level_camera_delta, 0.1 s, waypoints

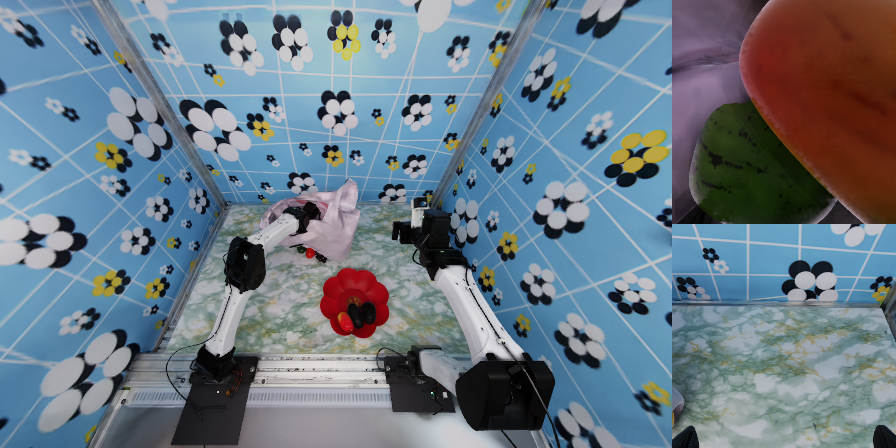R 251 545 444, -1 50 86, 100 0 1, 92. L -216 744 550, -47 80 37, 24 52 -82, 82. Camera 799, 0 77 64, 100 0 0

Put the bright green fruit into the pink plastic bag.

R500500500500501500500 L500440500499501499502
